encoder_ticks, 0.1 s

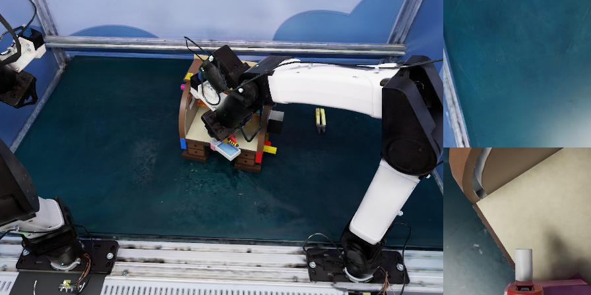R joints 52 92 72 -38 4 4, 259 1 140, 37 35 -86, 71 -70 2, 20. L joints 30 63 74 -71 11 47, 230 395 251, 52 8 -85, -28 -93 -25, 29. Camera -296 -34 686, 67 3 -74, 4 -100 0
2635,3095,2865,1613,2093,2099,20,2387,2761,2895,1240,2174,2578,29

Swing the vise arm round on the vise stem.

2651,3124,2898,1581,2156,2206,0,2387,2761,2895,1240,2174,2578,30
